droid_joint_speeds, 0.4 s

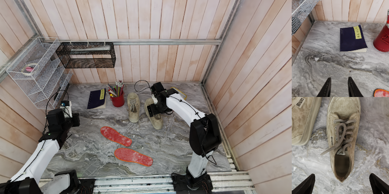R joints 25 102 85 -56 3 7, 367 -149 128, 28 8 -96, 29 -96 0, 92. L joints 7 60 34 -5 3 2, 341 342 159, 85 6 -52, 7 -100 0, 30. Camera -134 -55 869, 64 -3 -76, -3 -100 0

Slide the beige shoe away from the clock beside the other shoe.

[-0.02, 0.18, -0.23, 0.39, -0.01, -0.07, 0.00, 0.00, 0.00, 0.00, 0.00, 0.00, 0.00, 0.68]
